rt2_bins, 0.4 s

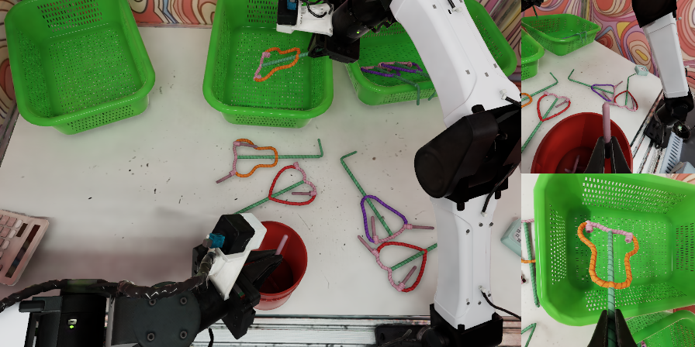R 494 -107 191, 29 38 -88, 96 -8 28, 7. L 101 -15 210, 52 -79 -33, -76 -60 24, 4. Camera -16 15 690, 45 -3 -89, -1 -100 3

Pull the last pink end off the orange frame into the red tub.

0 129 125 101 126 127 130 243 127 130 123 131 128 127 254
